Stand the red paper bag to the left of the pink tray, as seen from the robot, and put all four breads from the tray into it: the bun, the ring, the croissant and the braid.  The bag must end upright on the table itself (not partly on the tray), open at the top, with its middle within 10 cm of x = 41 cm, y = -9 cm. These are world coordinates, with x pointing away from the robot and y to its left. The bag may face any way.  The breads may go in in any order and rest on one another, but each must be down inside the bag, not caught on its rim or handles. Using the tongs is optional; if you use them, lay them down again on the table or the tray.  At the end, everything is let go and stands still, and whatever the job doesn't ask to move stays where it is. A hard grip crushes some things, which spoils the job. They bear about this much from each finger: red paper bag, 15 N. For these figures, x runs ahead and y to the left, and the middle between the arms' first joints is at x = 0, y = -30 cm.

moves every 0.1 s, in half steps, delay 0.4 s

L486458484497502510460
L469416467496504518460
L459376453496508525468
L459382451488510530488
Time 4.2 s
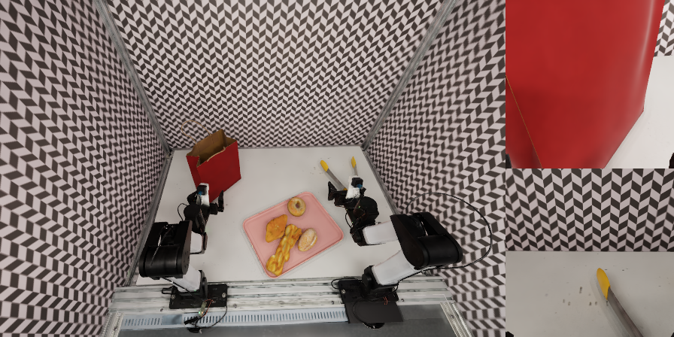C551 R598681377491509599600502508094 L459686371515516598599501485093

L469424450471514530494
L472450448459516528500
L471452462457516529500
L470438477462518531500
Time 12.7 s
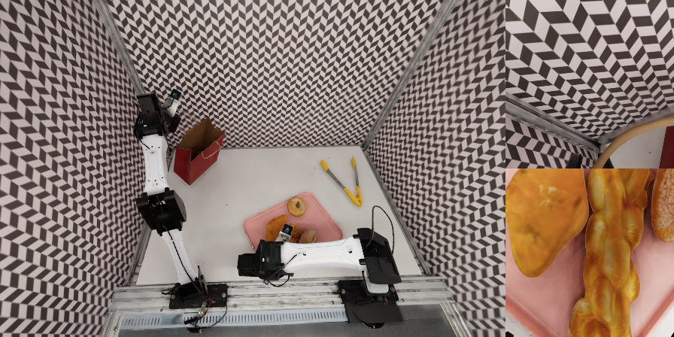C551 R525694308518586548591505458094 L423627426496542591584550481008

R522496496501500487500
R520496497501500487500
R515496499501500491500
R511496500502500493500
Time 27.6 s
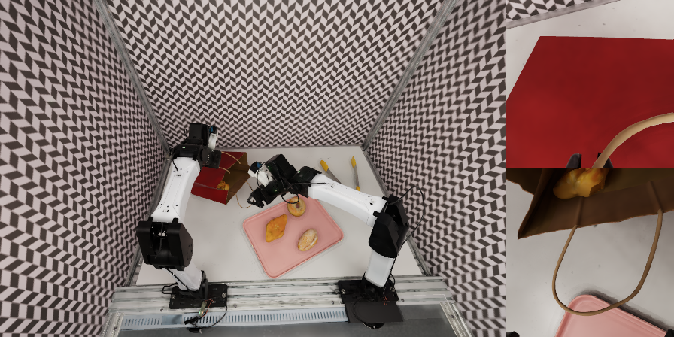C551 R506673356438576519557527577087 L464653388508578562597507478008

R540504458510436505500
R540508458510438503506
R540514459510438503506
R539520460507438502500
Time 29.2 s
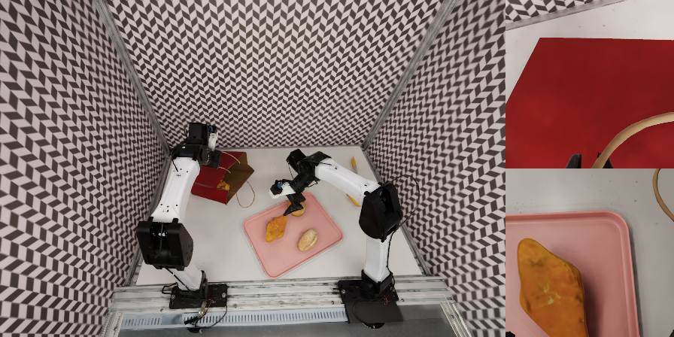C551 R529684349444576468453501588092 L464653388508578562597507478008

R522510479490480495500
R522510479489482493500
R521512482491480493500
R525514480489480493500
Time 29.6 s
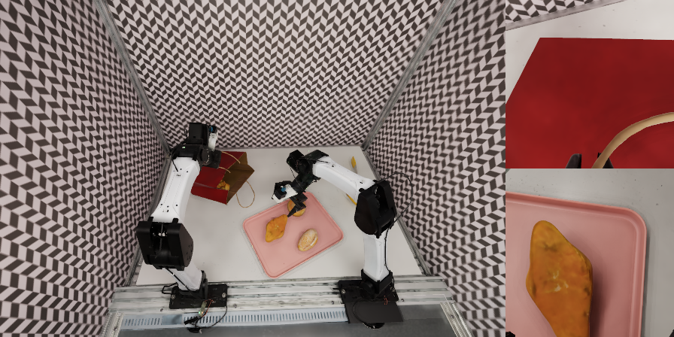C551 R531686349447576463440497580092 L464653388508578562597507478008

R521512477489484493500
R518506479486490492500
R513500478486496492500
R511500479485498493500
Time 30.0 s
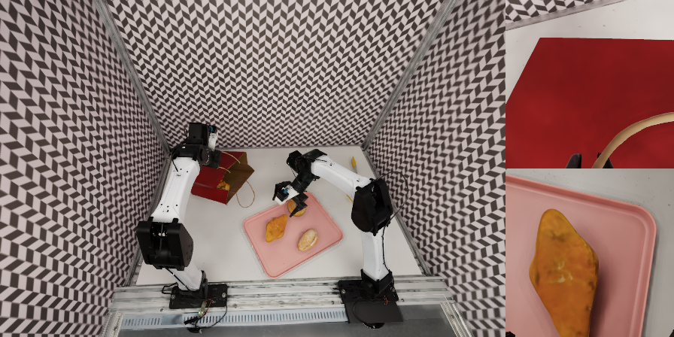C551 R533687349451577460433496574092 L464653388508578562597507478008

R511500479485500493500
R511500479485500493500
R509500479486500492500
R507498485489500493500
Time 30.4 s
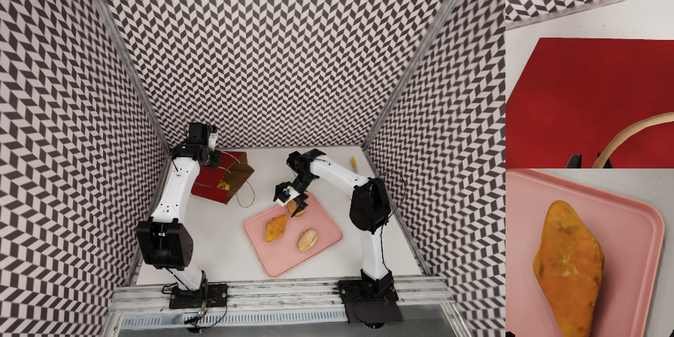C551 R534688349452578459430495572092 L464653388508578562597507478008

R506496487492500496500
R504498492
R500498496
hold
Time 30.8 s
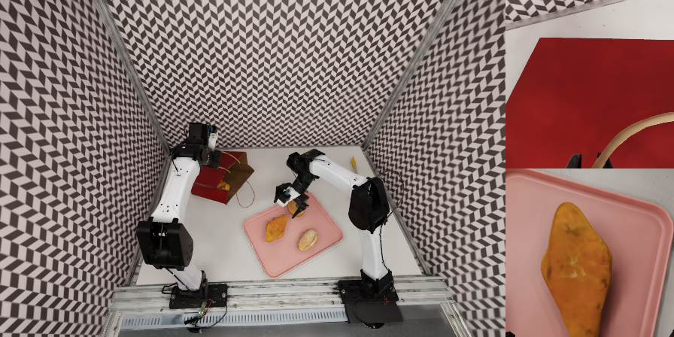C551 R535689347454577456430499571092 L464653388508578562597507478008

hold
hold
hold
R479520489497500510500
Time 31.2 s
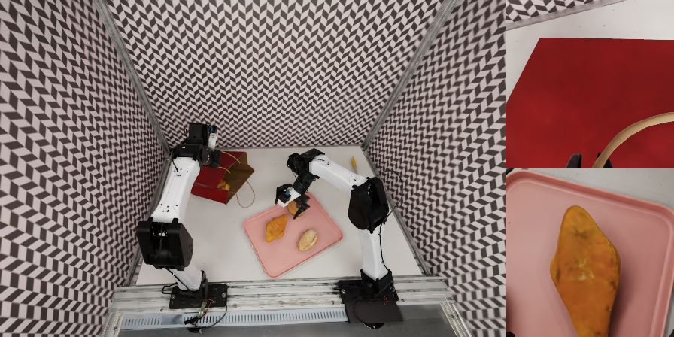C551 R535688346455576454430502571092 L464653388508578562597507479008

R457540477494500519500
R452546475494500524500
R450552469493498522500
R451556467494498519500
R464546473495500515500
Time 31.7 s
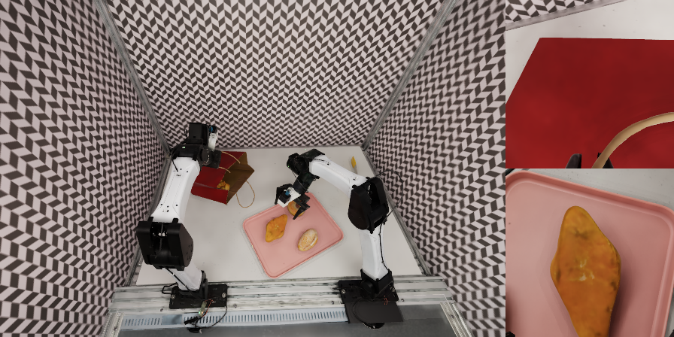C551 R535691345454575452430503572092 L464653388508578562597507479008

R472548481495500510500
R476546492499502509500
R479550491498502507500
R484554485495502504500
